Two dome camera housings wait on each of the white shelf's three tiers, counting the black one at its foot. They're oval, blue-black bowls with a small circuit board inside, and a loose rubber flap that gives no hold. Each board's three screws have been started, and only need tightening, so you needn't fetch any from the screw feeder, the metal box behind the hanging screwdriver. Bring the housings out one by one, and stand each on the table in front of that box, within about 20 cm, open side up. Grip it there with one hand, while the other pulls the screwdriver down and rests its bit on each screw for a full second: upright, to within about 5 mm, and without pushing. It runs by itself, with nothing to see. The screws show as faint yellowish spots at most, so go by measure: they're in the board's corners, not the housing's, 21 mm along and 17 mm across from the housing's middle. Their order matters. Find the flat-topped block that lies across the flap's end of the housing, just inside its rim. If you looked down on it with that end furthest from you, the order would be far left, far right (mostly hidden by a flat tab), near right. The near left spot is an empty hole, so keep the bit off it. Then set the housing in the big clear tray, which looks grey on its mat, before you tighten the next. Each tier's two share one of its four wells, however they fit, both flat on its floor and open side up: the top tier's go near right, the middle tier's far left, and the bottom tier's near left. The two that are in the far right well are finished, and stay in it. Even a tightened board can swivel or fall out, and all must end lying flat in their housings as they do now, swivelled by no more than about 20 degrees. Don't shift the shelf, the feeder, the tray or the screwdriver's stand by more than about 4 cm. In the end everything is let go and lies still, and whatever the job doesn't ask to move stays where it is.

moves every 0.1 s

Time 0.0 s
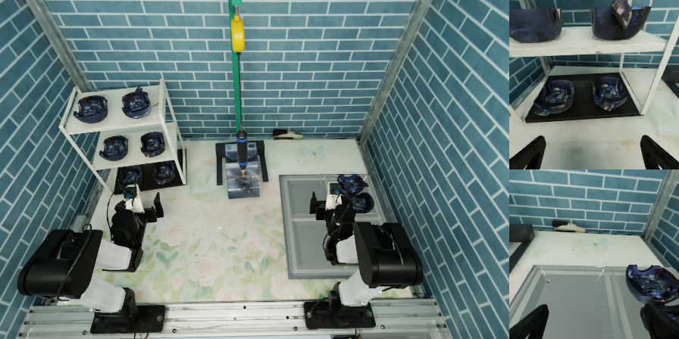C551 R566696382504522597600491498092 L408695378487518597599502513093

R494495500500496500500 L503507507
R488490500500492501500 L505514514
R478480500500485501500 L508519523501498500500
R469470501501479501500 L509512531505498499500
R463466502500474501500 L509504535509497499500
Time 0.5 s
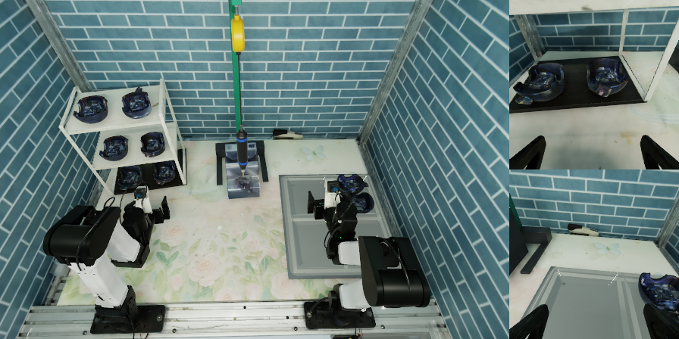C551 R560690382491522597599492511092 L411707383487526596599503513093

R461469501498472501500 L507504535510496499500
R460474499495471501500 L508506533509496499500
R459476497494471501500 L508508532508496498500
R458475496495471501500 L506505527507496498500
R458473494496471501500 L504503522506497498500
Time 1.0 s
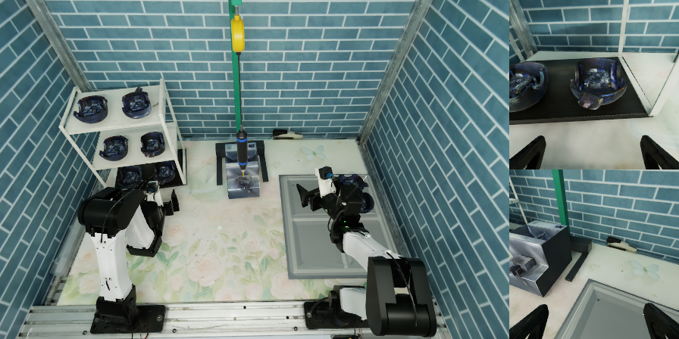C551 R547678383460524588590495543092 L414714394484522596599503515093

R458472493496470500500 L502499513505497499500
R458469492497470500500 L501496507504498499500
R457468492497469500500 L501495504504499499500
R456472491496469500500 L500495503504499499500
R457475490495469500500 L501495503503499499500
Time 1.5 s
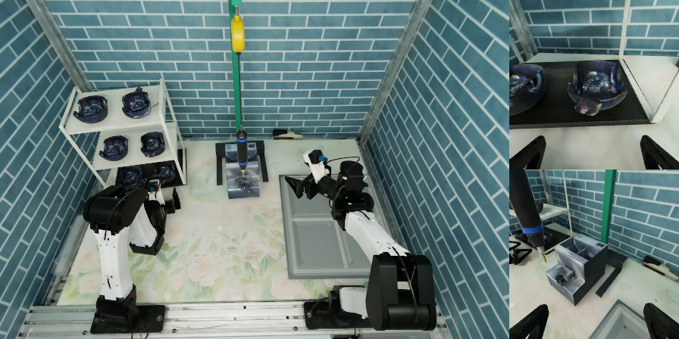C551 R533665384433525569571496570092 L414714396483520596599502517093

R457476488495469500500 L500496503503499499500
R458474489496471500500 L501496503
R458473489496472500500 L501497502
R467480490496478501500
R470483492496484501500
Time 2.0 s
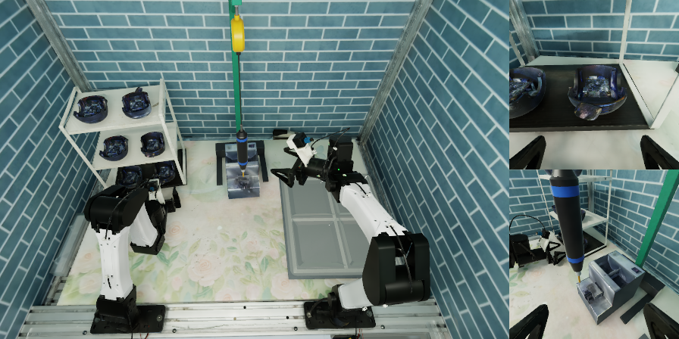C551 R519655384415527545546499589092 L414713397482518597598501518093

R474487494496489501500
R475486497498492500500
R479485499499494500500
R484487500499495500500
R487490501499497500500
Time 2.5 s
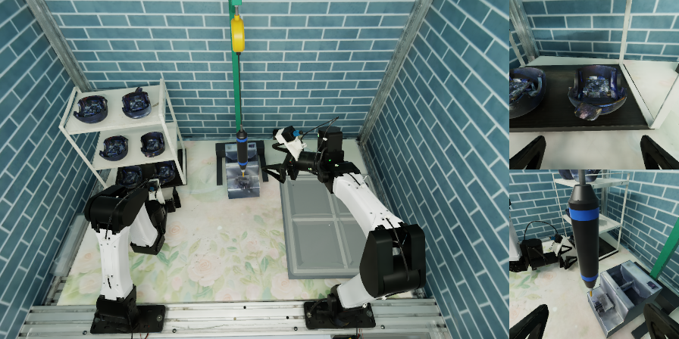C551 R511651383411527537538500592092 L414713397482518597598501518093

R489492501
R490493501
R490491503
R490490504
R490491504
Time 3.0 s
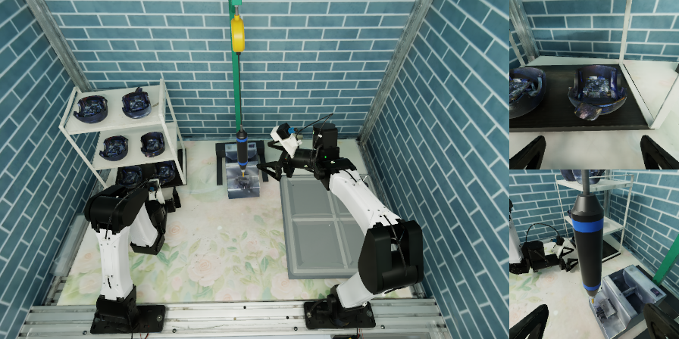C551 R507650384411527536537500593092 L414713397482518597598501518093

R493493503
R496494502
R498495501
R498495501
R498494501
R498494501
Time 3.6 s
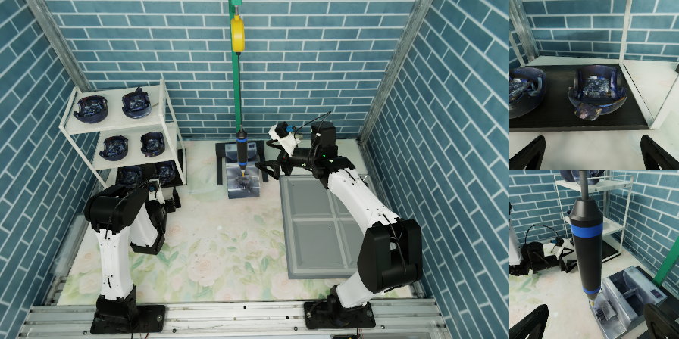C551 R507649384411528536537500593092 L414713397482518597598501518093

R498495500
R498498500
hold
hold
hold
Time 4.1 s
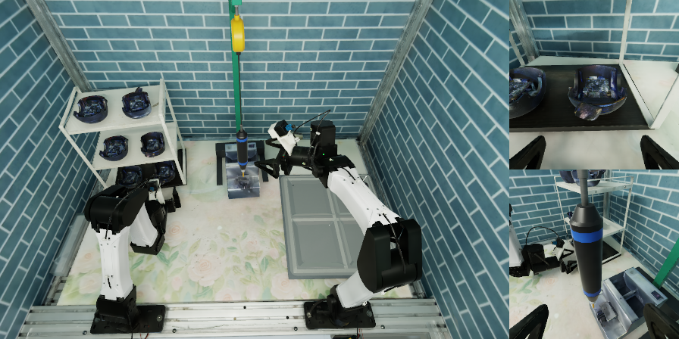C551 R506648384411528536537501593092 L414713397482518597598501518093

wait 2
L500500510
L499500521500501500500
L498500528
L497503528
L495507517
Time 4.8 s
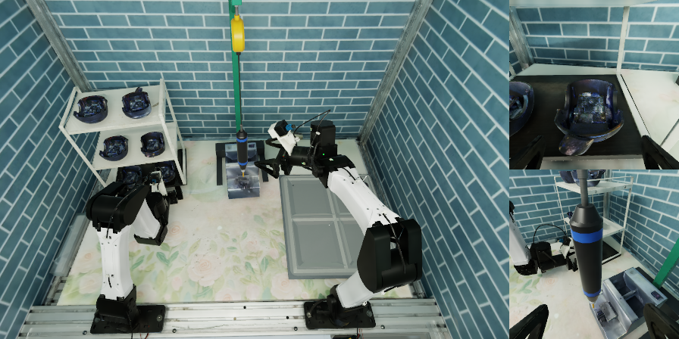C551 R506648384411528536537501593092 L415711406483515597599500517093

L494509514497501501500
L494509512497501501500
L494506514
L495504513
L495503511
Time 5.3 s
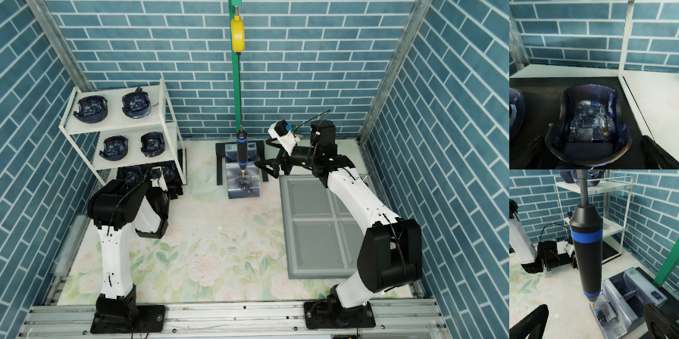C551 R506648384411528536537501593092 L414712411484515597599499517093

L495504509
L495505509
L495504509
L495504508
L495504505
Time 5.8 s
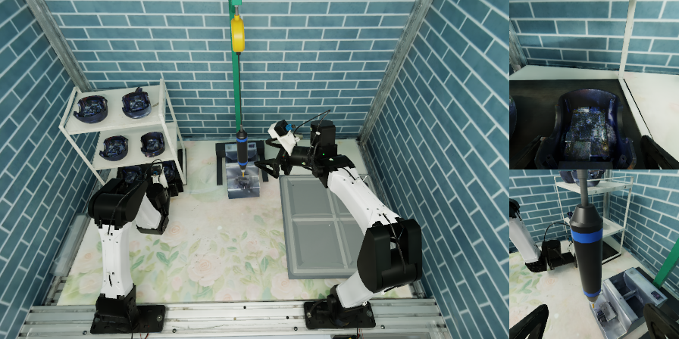C551 R506648384411528536537501593092 L414713415484516597599499516093

L495504502
L495503501
L496503501
L495502501
L496501501
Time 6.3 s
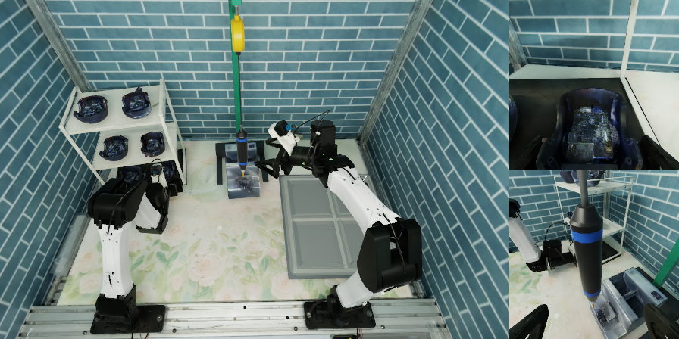C551 R506648384411528536537501593092 L413713415484517597599500517093

L498501500499500501489
L500500500499500500489
L501500500500500500494
hold
L501497501
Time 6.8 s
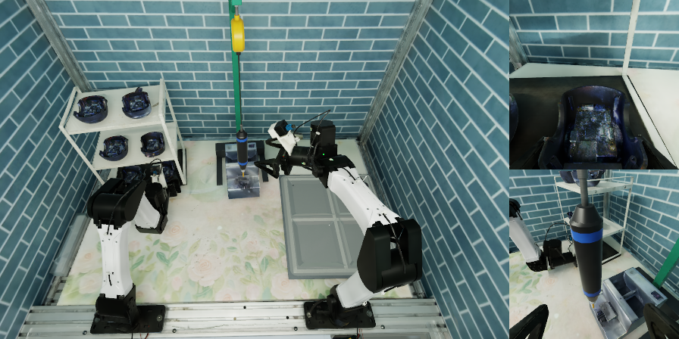C551 R506648384411528536537501593092 L413714415484518597599501517082

L501498501
L501498500501500500482
L501498500500500500482
L501498500500500500488
L501499500500500500489
L500499500500500500489
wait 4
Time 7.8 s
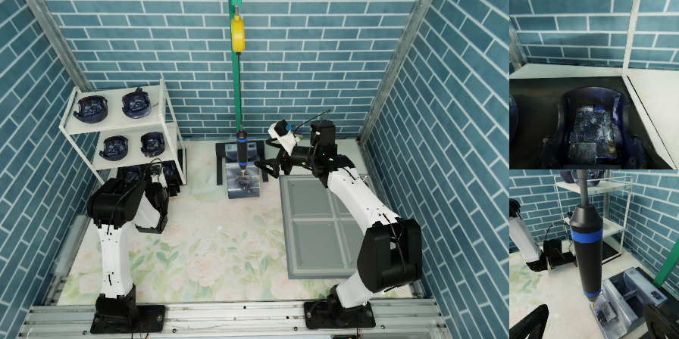C551 R506648384411528536537501593092 L413714415484518597599501517076

R493500502500500500478 L500494498
R486500504500500500478 L500489496
R480500506500500500488 L502485489
R479499507 L503481481
R481499509 L504481470
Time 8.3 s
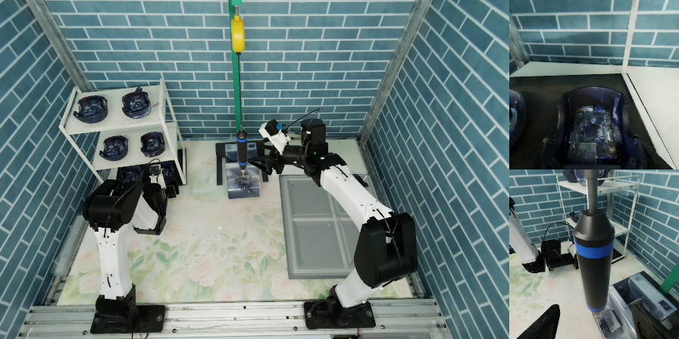C551 R499648385410528534535501594070 L413712411484521597599502516076

R481498509 L507482463
R482498510 L508484458504500499490
R482498509501502500500 L507481458506499499490
R487498508 L504478471508498499490
R490499507 L509478473508502498490
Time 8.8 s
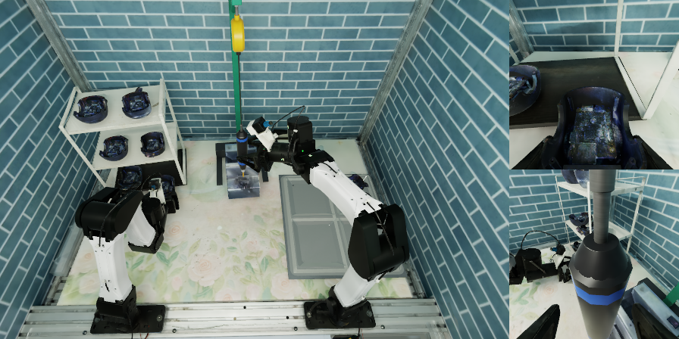C551 R492648387410528534535500594070 L416713395486525596599504514076

R491499507 L514479472508506498490
R492499506 L515481472507507498490
R495499505500501501485 L525481478507513497490
R499499503500501501485 L533480485507519497490
R501499503500501501492 L540482484506524497490
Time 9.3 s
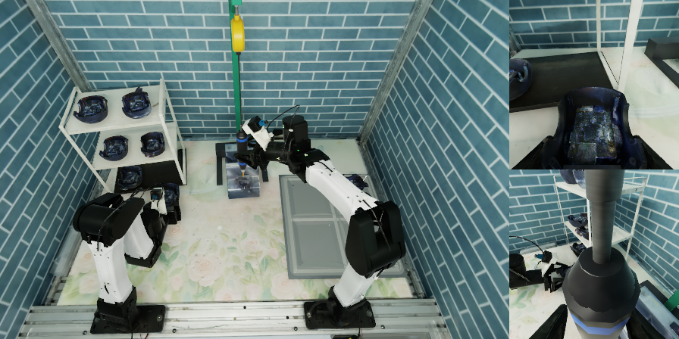C551 R489648388410528534536500593056 L422712385496525597600503504076

R501498503 L544484483505527497490
R501499502 L546485482504529498490
R501499502 L547486481505530498490
R501500502 L547486480505530498490
L548489479504531498490
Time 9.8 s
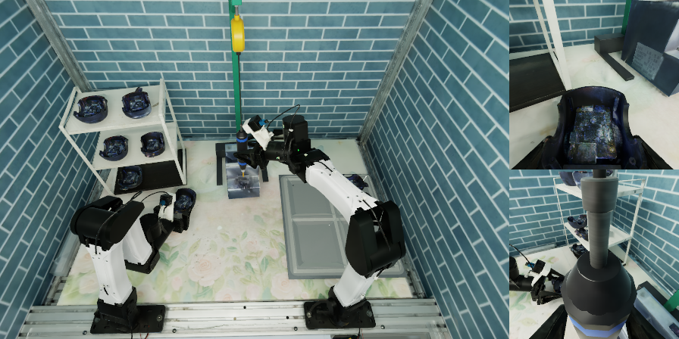C551 R489648389410528534536500593056 L437711378527526593596500472076

L548489480505531498490
L547489480505531498490
L547489482505531498490
L547491484505531498490
L547493486504531498490
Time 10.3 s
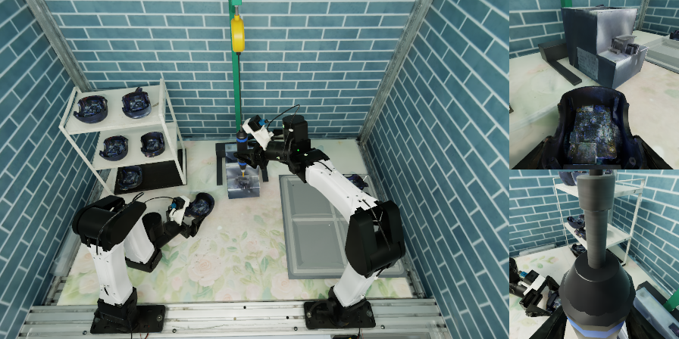C551 R489648389410528535536500593056 L455709372561522576578499438076

L546497485503531498490
L545502483501531499490
L544505482500531499490
L544505482500531499490
L543505482500531499490
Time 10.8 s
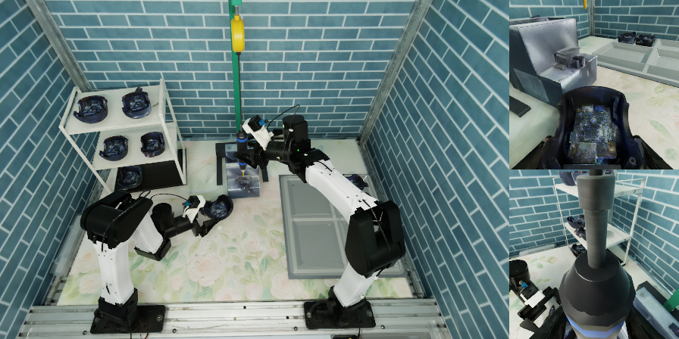C551 R489648389410528535536500593056 L471708369584518551552500414076

L541506481499530499490
L536506481499528499490
L526507483498522500490
L518513485497516500490
L512516487497512500490
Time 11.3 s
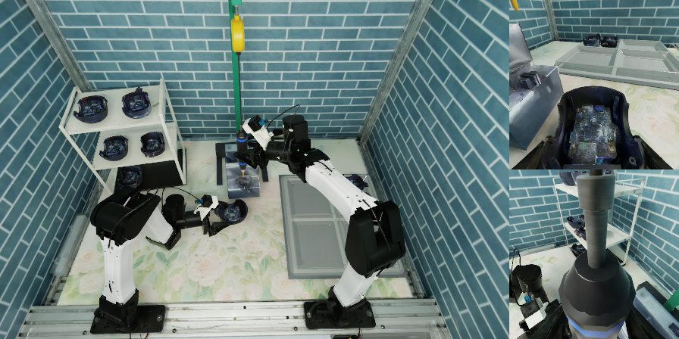C551 R489648389410528535536500593056 L482709366595517527528500404076

L509519489498510500490
L506516491499507500490
L504511493500505499490
L504508494501504499490
L504506496502504498490
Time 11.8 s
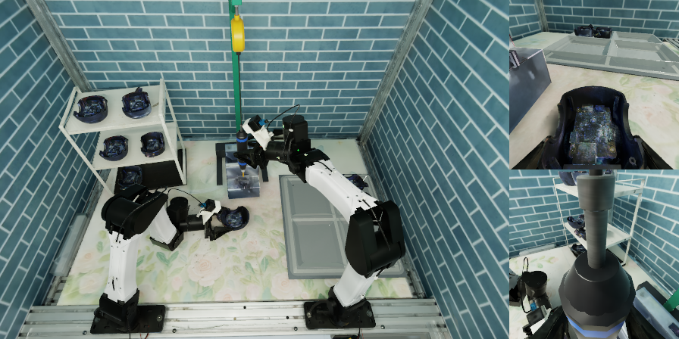C551 R489648389410528535536500593056 L484716364596519522523497403076

R500500500500500500482 L504504497503503498490
R500500500500500500482 L503504497503503498490
R500500500500500500472 L502503496502503498490
R500500500500500500481 L502502496502503499490
R500500500500500500488 L502502496
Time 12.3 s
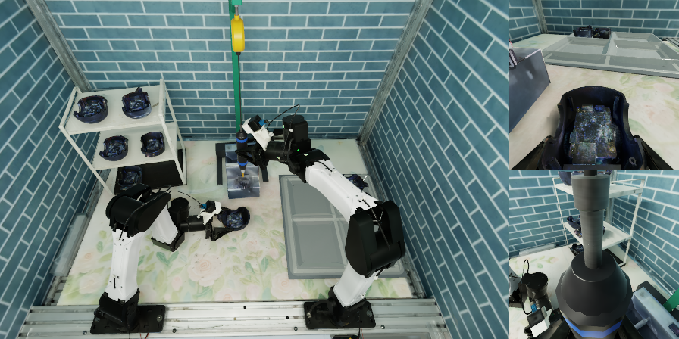C551 R489648389410528535536500593032 L484717365596518522523499403076

R500500500500500500488 L502502496
R500500500500500500488 L502502496
L502502496
L501502496
L501502496
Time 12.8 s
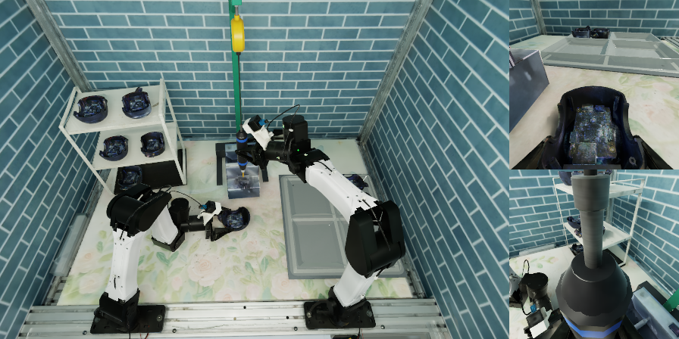C551 R489648389410528535536500593032 L484717364596517521522500402076

L501501497
L501501497
L500501498
hold
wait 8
R497505491 L499503500
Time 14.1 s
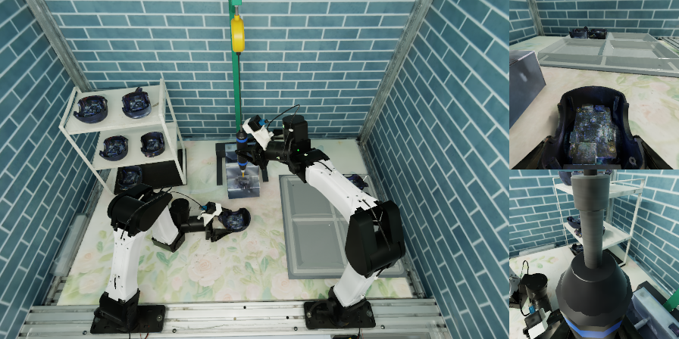C551 R489648389410528535536500593032 L485717363597517520520500402076

R494509482501500501490 L500504500
R491516470502500502490 L500504500
R488516459502500503490 L500504500
R489508460504500503490 L500504500
R489504462505501504490 L500504500
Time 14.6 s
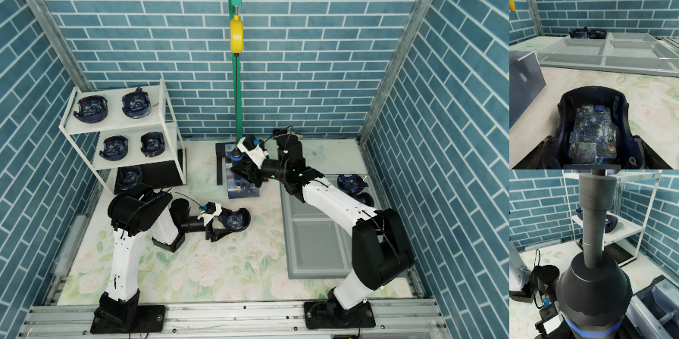C551 R485657378410527534536501593032 L485717363597516520520500402076

R490505463505501505490 L500504500
R490507463505501505490 L499504500
R490513465504501504490 L499504500
R492515470504502504490 L500504500
R494515474504502504490 L500504500
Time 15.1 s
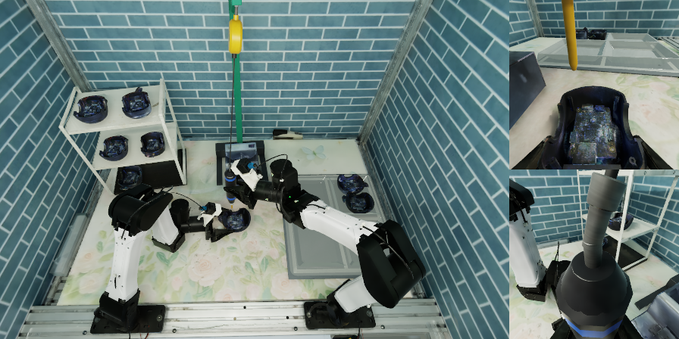C551 R481664365409523535536499593032 L485717363597516520520501402076

R496515481503501503490 L500504500
R498512487503501503490 L499504501
R499510491503500502490 L499503501
R499511491 L500503500
R498512491 L500503500
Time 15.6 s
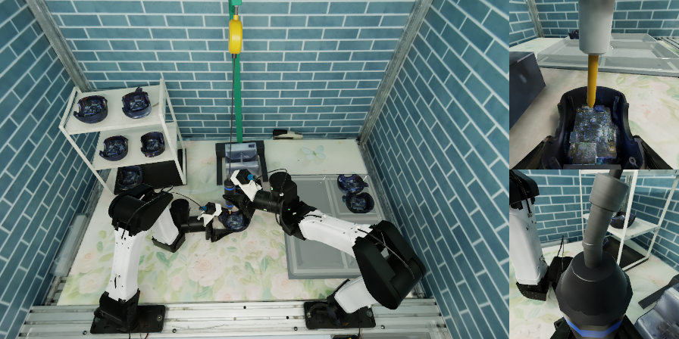C551 R480668362409520538538496593032 L485717363597516519520501402076

R498515491 L500503500
R499516492 L499503501
R499517492 L499503501
R499518492 L499503501
R499515492 L499503500
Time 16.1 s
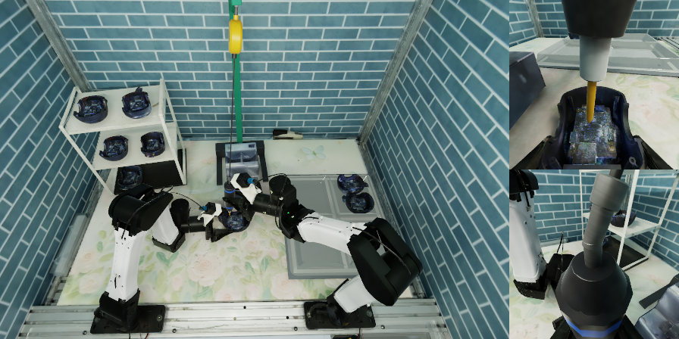C551 R480671362409519538538496592032 L485717363597516519519501402076

R499513492 L500503500
R499510492 L499503500
R499509492 L499503500
R500509492 L499502501
R500510492 L500502500
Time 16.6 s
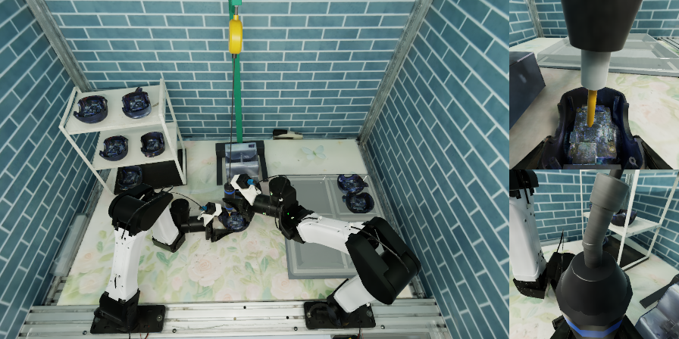C551 R480672361409519538538496593032 L485717363597516519519501402076

R500509493 L500502500
R499505495 L500502500
R499502497 L499502501
R500501498 L499502501
L499502501
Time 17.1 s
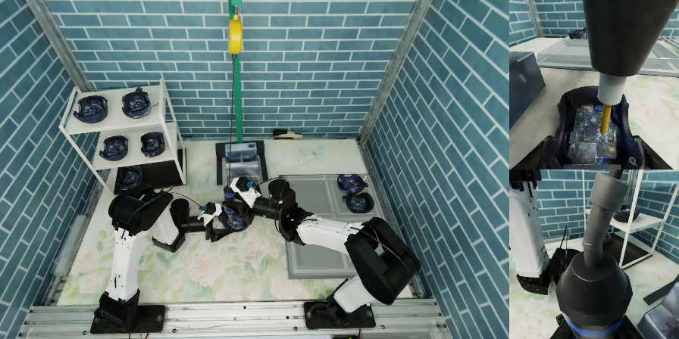C551 R480674360409520537537497593032 L485717363597516519519501402076

L499502501
L499502500
L500502500
L500502500
R499502500 L499502500
R499505500 L499502501
R498507500 L499502500
R498509501 L500502500
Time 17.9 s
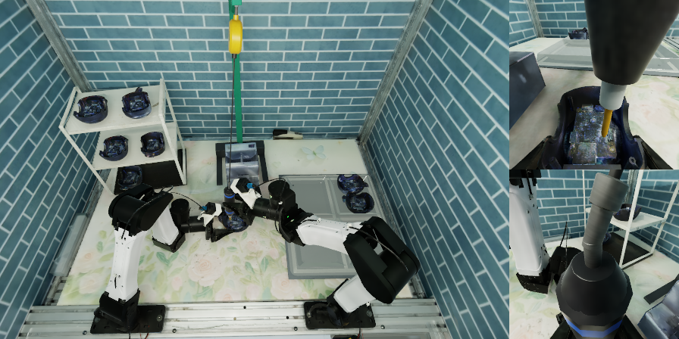C551 R480675360409520537537497593032 L485717363597516519519501402076

R497510501 L500502500
R497508501 L499502500
R498504500 L499502501
R498502500 L499502500
L500502500
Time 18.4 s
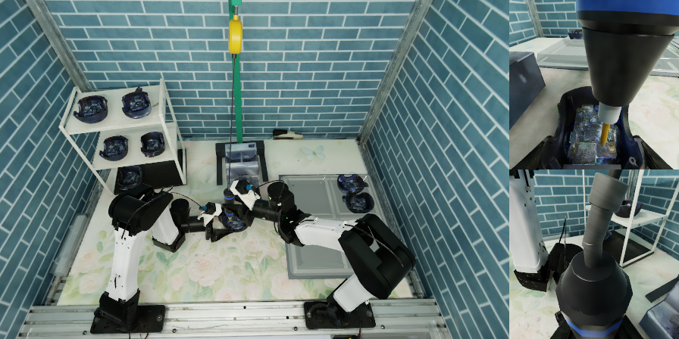C551 R479677360409521536537497593032 L485717363597516519519501402076

L500502500
L500502500
L499502500
L499502500
L499502500
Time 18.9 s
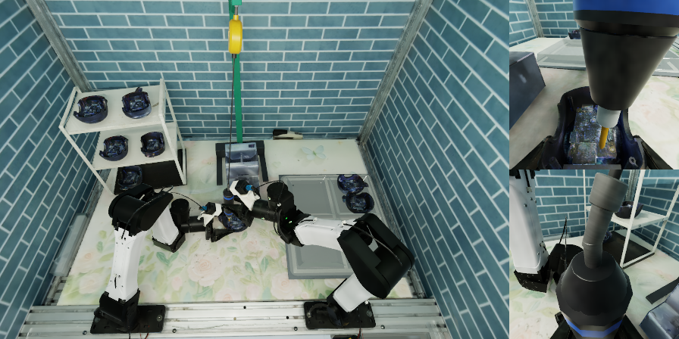C551 R479677360409520536536497593032 L485717363597516519519501402076

L499502500
L500502500
R501502500499501500490 L500502500
R501503500498501499490 L499502500
R501503500 L499502501
R501502500 L499502500
R501505500498501498490 L500502500
R502507500497501497490 L500502500
R503510499496501496490 L499502500
R503512499495501496490 L499502501
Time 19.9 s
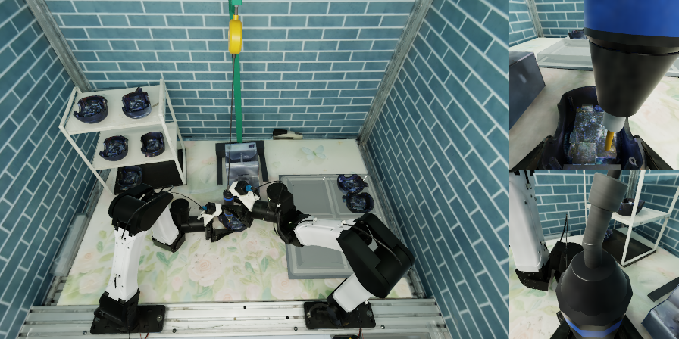C551 R479678359409522536536498593032 L485717363597516519519501402076

R503511499496501496490 L499502500
R503508500497501497490 L500502500
R502507500497501497490 L500502500
R502506500497501498490 L499502500
R502505500498501498490 L499502501
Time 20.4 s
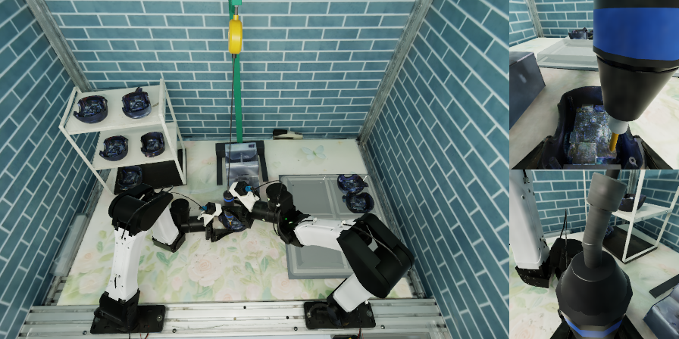C551 R479680359409523535536499593032 L485717363597516519519501402076

R502505500 L499502500
R502504500 L500502500
R502503500 L500502500
R501503500 L499502500
R501503500 L499502501
R501502500 L499502500
R501503500 L500502500
R501503499 L500502500
R501502499 L499502500
R501502499 L499502500
R501502499 L499502500
R501502499 L500502500
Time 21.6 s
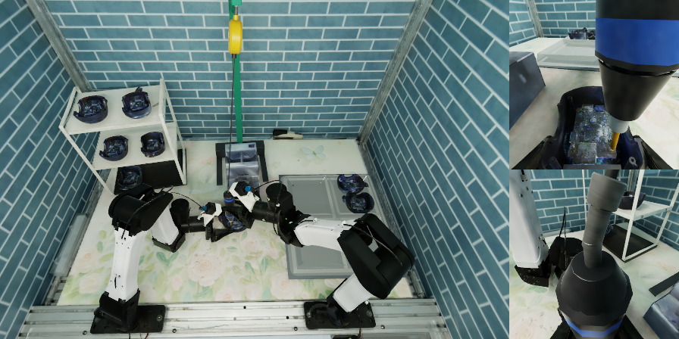C551 R479680359410524536537499593032 L485717363597516519519501402076

R501502499 L500502500
R501502500 L499502500
R500502500 L499502500
R500502500 L499502500
R500502500 L500502500
R500502500
R500502500 L500502500
R500502500 L499502500
R500502500 L499502500
R500502500 L499502500
R500502500 L500502500
L500502500
L500502500
L499502500
L499502500
L499502500
L500502500
L500502500
R499490502504500503490 L500502500
R497479504508500507490 L499502500
R496480511508500507490 L499502500
R496481517507500506490 L499502500
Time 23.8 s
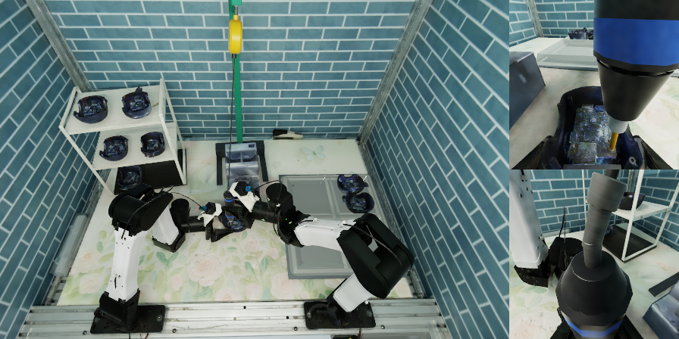C551 R479680360410524536537499593032 L485717363597516519519501402076

R496482521507500505490 L500502500
R496483521506500504490 L500502500
R497483519506500504490 L500502500
R497484517506500504490 L499502500
R497485517506500503490 L499502500
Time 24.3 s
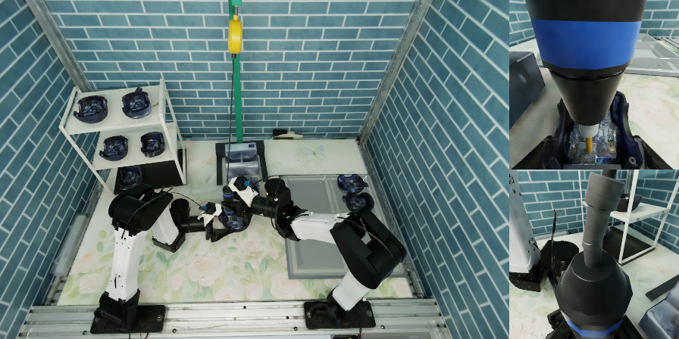C551 R478680364409523536537500593032 L485717363597516519519501402076

R498485516506500503490 L499502500
R499487513505500502490 L500502500
R499490510504500502490 L500502500
R499490509504500502490 L500502500
R500490508504500502490 L499502500
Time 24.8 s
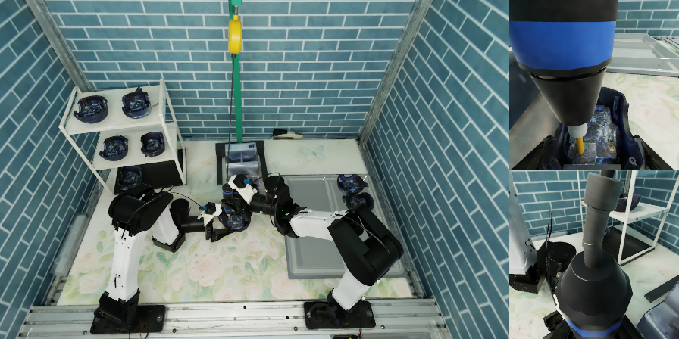C551 R478680366409523535536500593032 L485717363597516519519501402076

R500489508505500502490 L499502500
R500490508505500502490 L499502500
R500490508505500502490
R500490508505500502490 L500502500
R499490507504501502490 L500502500
R499490506504501502490 L500502500
